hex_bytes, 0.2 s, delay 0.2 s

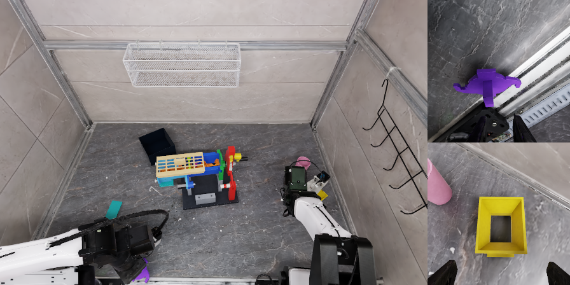R 341 784 399, 57 73 39, 56 0 -83, 89. L -237 780 169, 4 100 -1, 73 -4 -68, 28. Camera 873, 0 76 65, 100 0 0

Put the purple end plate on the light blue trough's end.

8008008008008008000AF7F87ED80B8117F780BB42
